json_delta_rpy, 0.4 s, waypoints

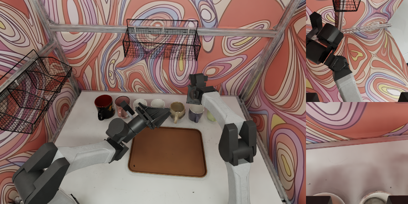R 564 -185 120, 71 -2 -70, -7 -100 -4, 21. L 313 -39 318, 59 -73 35, -29 21 93, 32. Camera -85 -11 790, 69 5 -72, 6 -100 -1

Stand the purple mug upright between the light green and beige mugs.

{"right": {"position": {"x": -51.4, "y": -9.1, "z": 52.1}, "rotation": {"roll": -0.7, "pitch": 1.3, "yaw": 0.0}}, "left": {"position": {"x": 0.0, "y": 0.0, "z": -0.1}, "rotation": {"roll": 0.0, "pitch": 0.1, "yaw": 0.0}, "grip": 0.42}}
